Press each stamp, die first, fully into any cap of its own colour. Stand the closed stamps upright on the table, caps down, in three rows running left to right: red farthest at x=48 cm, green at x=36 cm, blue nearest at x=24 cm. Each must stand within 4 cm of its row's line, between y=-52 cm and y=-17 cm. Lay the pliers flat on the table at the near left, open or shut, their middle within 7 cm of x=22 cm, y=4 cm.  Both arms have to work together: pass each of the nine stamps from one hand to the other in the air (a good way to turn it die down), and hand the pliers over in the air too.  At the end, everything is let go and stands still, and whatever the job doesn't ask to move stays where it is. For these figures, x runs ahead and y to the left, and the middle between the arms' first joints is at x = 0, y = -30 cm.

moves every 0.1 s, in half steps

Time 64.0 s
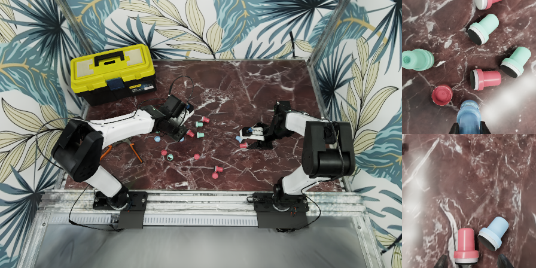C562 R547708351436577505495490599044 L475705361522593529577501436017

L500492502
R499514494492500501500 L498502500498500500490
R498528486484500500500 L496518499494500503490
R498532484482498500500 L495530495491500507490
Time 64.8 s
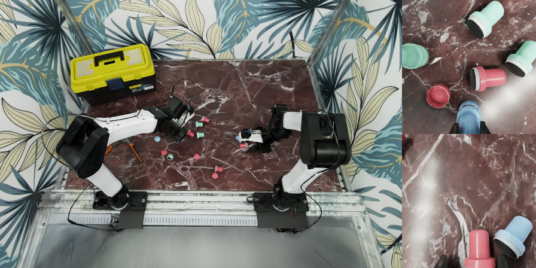C562 R546713349436577497495500600044 L475709360519595525577501436017

L488546489487500510490
L490538489489500508490
L490538489487500508490
L493508493496500503490
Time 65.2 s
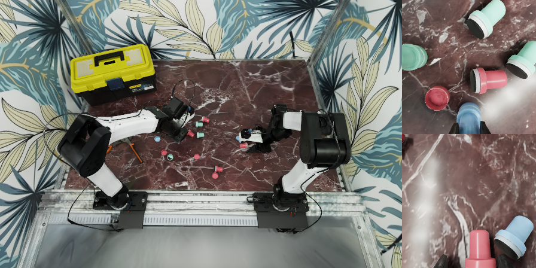C562 R546713349436577497495500600044 L475710360519595525577501436017

L498478498503500496490
L503452504511500490490
L514430496509504491490
L522420485505508495490
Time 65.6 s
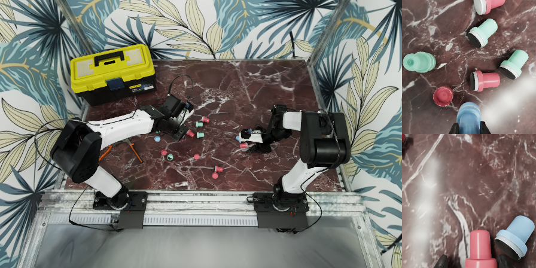C562 R546713349436577497495500600044 L476702361524592530577501436017

L522442481498508500490
R498498500500498500460 L534470469496514503490
R498498500500498500460 L541496458495518505490
R500498500500500500477 L548518451493520505490
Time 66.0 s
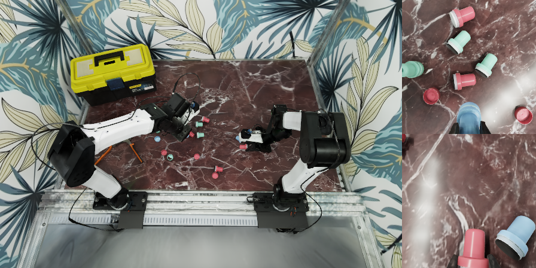C562 R546713348436577496495501600024 L482697357527592529571501429017

R500498502500500500476 L553530457495520505490
R501480510510500501476 L533542475497512504490
R501460520522500499490 L519550489496506503490
R501432520520500499490 L504554497495500505490
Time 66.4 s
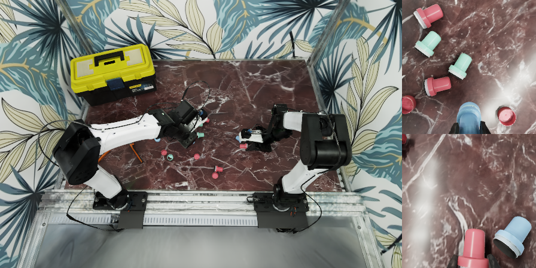C562 R546711349436577499495497600024 L487700352528592526565501424017

R500410516516500500490 L497558496491500509490
R501428510508500501490 L497548496491500509490
R485438506507502509490 L495548495489500512490
R468448500506504517490 L493550493489500512490
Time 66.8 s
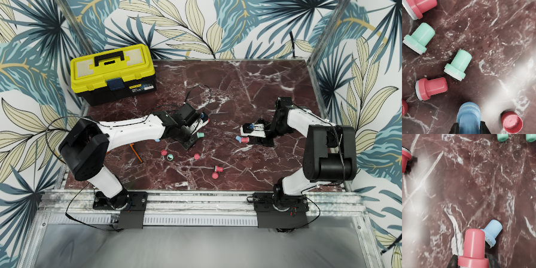C562 R546701351435576504495491599024 L487706352525594523565501424017

R452444506509508525490 L491556491488500514490
R443444510512510531490 L488556489488500514490
R439450512512512533490 L493528493493500507516
R440454516513514535490 L498502498498500500516
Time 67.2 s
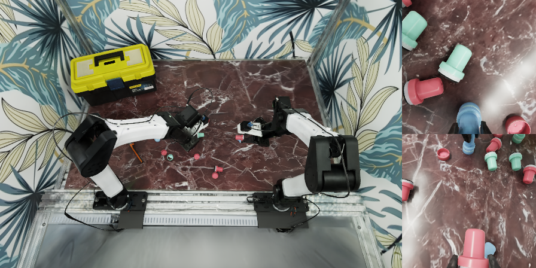C562 R539695350427567508500487599024 L487710352523595521565501424024

R440452522515514534490 L498500498498500500514
R443450524517514534490 L498498498
R443448528519514534490 L502468502505500493500
R445448528519514534490 L507438505512500486500
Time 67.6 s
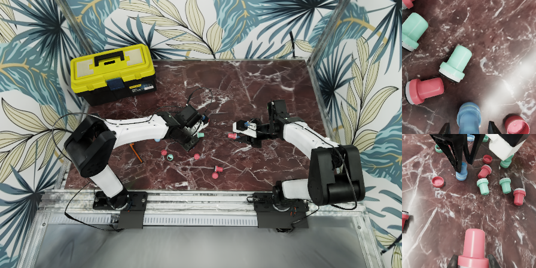C562 R531692350419557515507484598024 L487708352524594522565501424031

R457452528516510528490 L507438505512500484500
R462452529516510528490 L503430504506498483500
R461450527518510528490 L496434501496498484500
R461452521518508526490 L494436499490498483500
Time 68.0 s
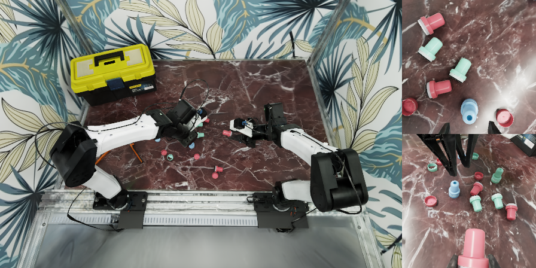C562 R526690352414548520513483598024 L488696353533590528566500425031

R455444522520510528490 L496424503484498472500
R449438529522510531490 L498420500481498460500
R445436528525512535490 L500422498477498453512
R446432533527516535490 L503424494477500449512
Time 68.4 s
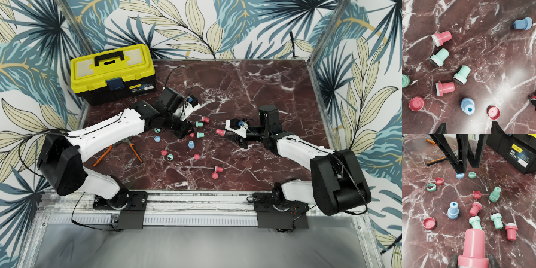C562 R519686351410536523517482597024 L486685355547584525568483428040

R448430537527518537490 L509424493477502447507
R449426541527520537490 L511426492476504445500
R449418541527522539490 L513424494476504443500
R447410539530524540490 L516422496478504440500
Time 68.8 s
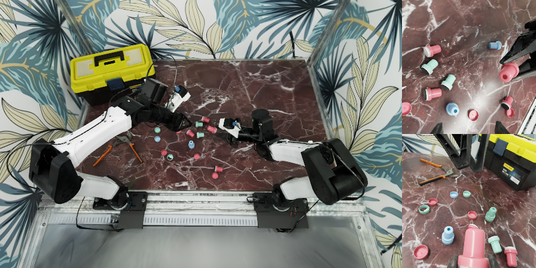C562 R510683353407524528523480595024 L485675357566572520563461433044

R448402537530524544490 L520418495478504438500
R450398535530526546490 L524416495480504438500
R470404532527522539490 L526436495484506454500
R485408526524520531490 L527456492488506467500
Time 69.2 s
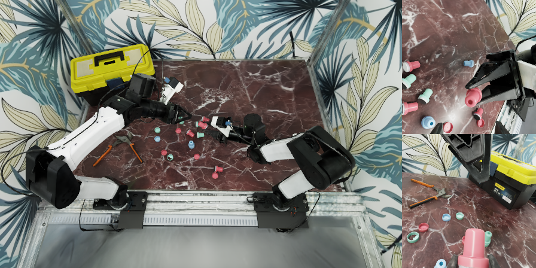C562 R502678355406511533530477593024 L487665357581556517553442438044

R500414526522518525490 L526470495491508479500
R499420520519514522490 L524478497494506483500
R498422516517512522490 L520482499496504486500
R498424514519510520490 L518486502497504490500
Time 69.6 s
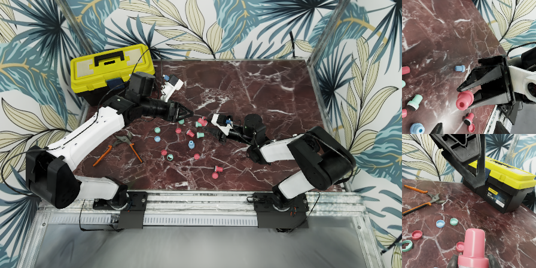C562 R502676356407508537534478591024 L488662358584551516550437440044

R498428514519508518490 L514492498497506492500
R498432514519508518490 L514494496497506494500
R498434514517508518490 L514494496499506494500
R500438512516508516490 L512494496499506494500
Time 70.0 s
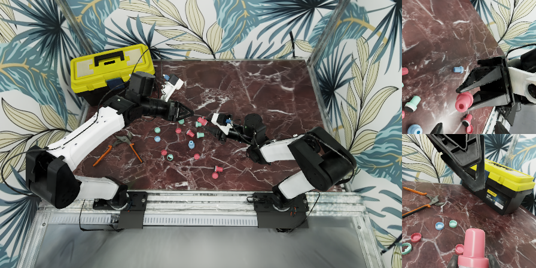C562 R502675356407507537535477591024 L489661358585550516549436440044

R500438512516508516490 L510496499499506494500
R499442510516506514490 L508500499497504496500
R501456508514504512490 L504502499
R501476504507504507490
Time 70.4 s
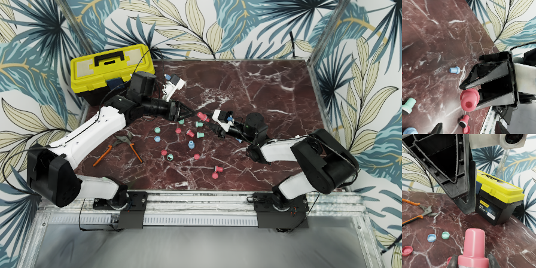C562 R502668357408499540539474588024 L490661357586549513546435440044

R500490502
hold
hold
hold
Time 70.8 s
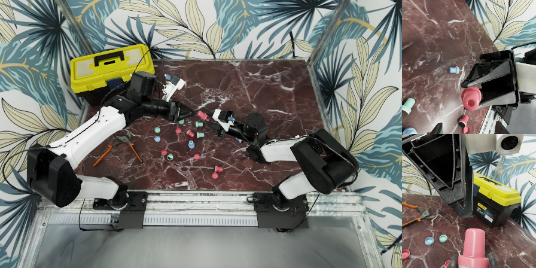C562 R502667358409497541540473588024 L490661357586548513546435440044

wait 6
R500504498
R500504500 L513502504498502502500
R500504500 L527504508497506504500
R500504500 L538510511497506504500
R500504500 L542518509
R500504500 L529520504
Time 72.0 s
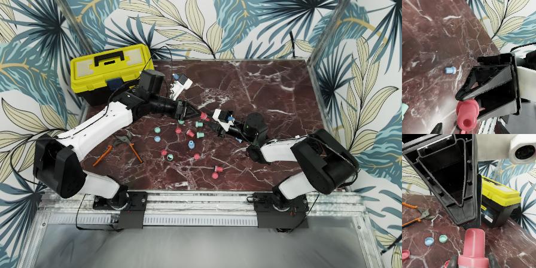C562 R502667358409497541540473588024 L496663358586550508544434440044

R500504500 L521512509
R500504500 L510504513
R500504500 L506504511
R500504500 L501504510
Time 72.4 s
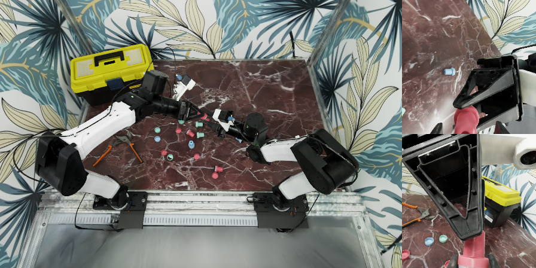C562 R502667358409497541540473588024 L498664358586550508544434440044

R500504500 L501504508
R500504500 L501504506
L501504506
L501504506
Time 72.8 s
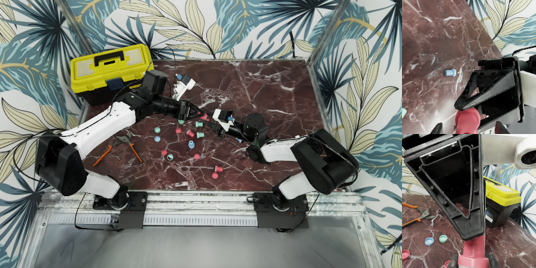C562 R502667358409497541540473588024 L498664358586550509545434440044

L503504504
L500502502500498500460
L500498500500500500460
L500498500500500500478
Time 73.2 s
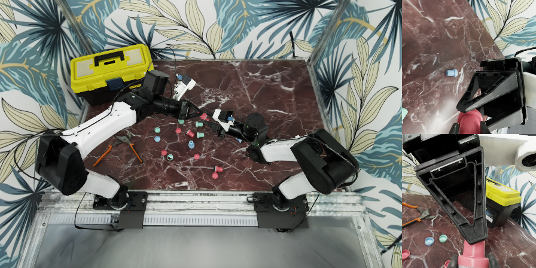C562 R502667358409497541540473588024 L498664359586550510546434440017

L500498500502500500484
L500498500500500500484
L500498500500500500484
R500504500500500500520
R500502500500500500520
R502502500500500500518
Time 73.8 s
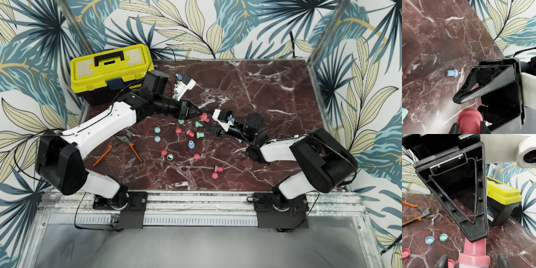C562 R501668358409498541540474588043 L498664359586551510546434440017

R502496498
R521500491 L492494499
R538504483 L483488496
R559508476497502496500 L474502501503498508490
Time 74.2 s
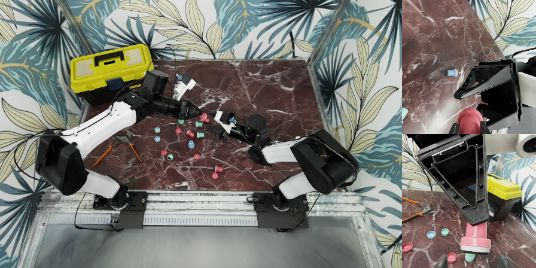C562 R505670357409500542541475588044 L498664359585551510546434440017

R567502473497504494500 L468514502504498516490
R566514479488508483500 L459528510508496527490
R560540484476510473500 L453536514508494533490
R556566493463512465500 L450548517509492539490
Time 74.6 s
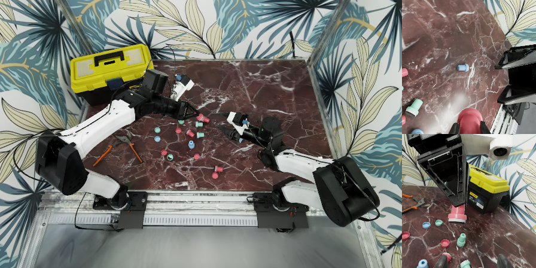C562 R516668355413505549546474585044 L494667360580559513554442439017

R554586495454514460500 L446560517508492543490
R550588497452516458500 L444566518506492546490
R550578499454518458500 L444568518506492546490
R553572501456520457500 L444566518506492546490
